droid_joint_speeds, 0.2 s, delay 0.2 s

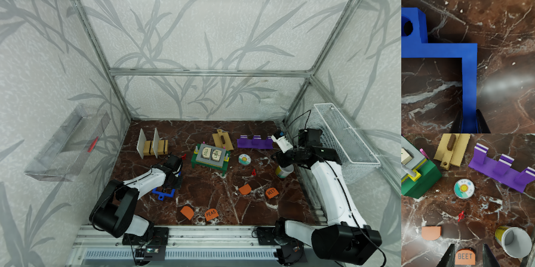R joints -8 70 71 -61 -18 -30, 291 -294 232, 51 24 -82, 44 -90 1, 29. L joints -23 84 40 -32 -2 -12, 243 194 24, 22 -9 -97, -22 -97 4, 12. Camera -115 62 886, 64 -1 -77, 0 -100 1

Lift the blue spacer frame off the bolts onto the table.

[0.00, 0.00, 0.00, 0.00, 0.00, 0.00, 0.68, -0.01, -0.02, -0.01, 0.00, 0.00, -0.01, 1.00]
